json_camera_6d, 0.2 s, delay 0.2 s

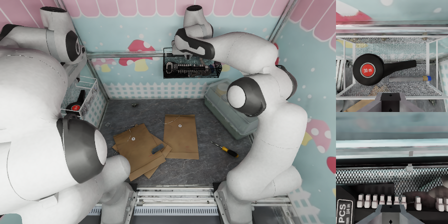R 126 -345 877, 3 44 90, 100 1 -4, 0. L -430 -151 654, -23 62 75, 2 -77 64, 0. Camera 887, -1 -63 -78
{"right": {"position": [0.126, -0.345, 0.877], "rotation": [0.028, -0.899, 0.437, 0.999, 0.012, -0.039], "gripper": 0.000}, "left": {"position": [-0.430, -0.151, 0.654], "rotation": [-0.972, -0.161, -0.170, 0.015, -0.767, 0.641], "gripper": 0.000}}

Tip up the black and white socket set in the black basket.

{"right": {"position": [0.122, -0.343, 0.918], "rotation": [0.043, -0.911, 0.411, 0.998, 0.025, -0.049], "gripper": 0.000}, "left": {"position": [-0.430, -0.150, 0.655], "rotation": [-0.972, -0.162, -0.169, 0.016, -0.766, 0.642], "gripper": 0.000}}
